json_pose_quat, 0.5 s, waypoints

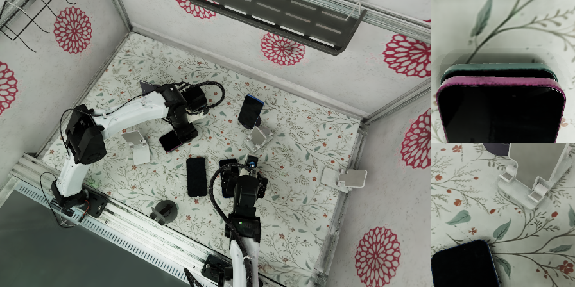R 324 -200 106, 71 20 -68, 23 -97 -5, 92. L 387 79 44, -2 1 -100, -53 -85 0, 92. Camera 161 -170 853, 27 13 -95, 43 -90 0
{"right": {"position": [0.324, -0.200, 0.106], "rotation": [0.067, -0.912, -0.095, -0.394], "gripper": 0.092}, "left": {"position": [0.387, 0.079, 0.044], "rotation": [0.003, -0.961, 0.275, 0.014], "gripper": 0.092}}

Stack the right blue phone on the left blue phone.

{"right": {"position": [0.364, -0.180, 0.126], "rotation": [0.020, -0.894, -0.032, -0.446], "gripper": 0.093}, "left": {"position": [0.357, 0.120, 0.114], "rotation": [0.017, -0.952, 0.302, -0.051], "gripper": 0.093}}
